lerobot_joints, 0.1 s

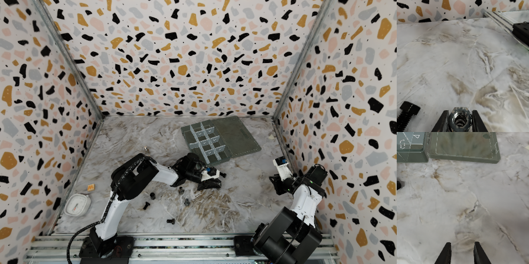R joints -45 66 38 -38 -40 -56, 246 -397 123, 68 24 -69, 33 -94 0, 25. L joints -47 129 67 30 50 26, 252 -155 46, -19 -92 -34, -98 20 0, 24. Camera -131 -47 883, 65 -2 -76, -1 -100 1
{"right_j1.pos": -45.1, "right_j2.pos": 65.8, "right_j3.pos": 38.1, "right_j4.pos": -38.1, "right_j5.pos": -40.3, "right_j6.pos": -55.8, "right_grip.pos": 26, "left_j1.pos": -46.9, "left_j2.pos": 129.4, "left_j3.pos": 66.9, "left_j4.pos": 30.4, "left_j5.pos": 50.2, "left_j6.pos": 25.8, "left_grip.pos": 25}

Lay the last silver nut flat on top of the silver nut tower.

{"right_j1.pos": -45.1, "right_j2.pos": 65.8, "right_j3.pos": 38.1, "right_j4.pos": -38.1, "right_j5.pos": -40.3, "right_j6.pos": -55.8, "right_grip.pos": 26, "left_j1.pos": -46.9, "left_j2.pos": 129.5, "left_j3.pos": 67.0, "left_j4.pos": 30.2, "left_j5.pos": 50.1, "left_j6.pos": 25.9, "left_grip.pos": 39}
